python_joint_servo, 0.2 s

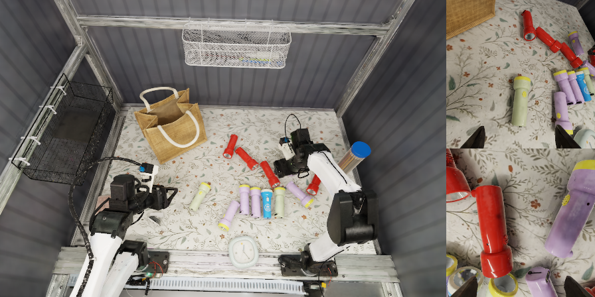R joints 7 95 69 -50 -5 -9, 344 -244 94, 22 13 -97, 29 -95 -6, 76. L joints -5 37 34 -39 29 -10, 214 206 176, 60 -54 -59, -30 -84 46, 62. Camera -98 6 968, 53 1 -85, 2 -100 0
right.servo_j([0.114, 1.655, 1.200, -0.864, -0.095, -0.151])
right.gripper.move(0.076)
left.servo_j([-0.081, 0.650, 0.593, -0.685, 0.509, -0.175])
left.gripper.move(0.062)

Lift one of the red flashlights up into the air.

right.servo_j([0.137, 1.718, 1.285, -1.018, -0.120, -0.175])
left.servo_j([-0.083, 0.654, 0.642, -0.764, 0.612, -0.186])
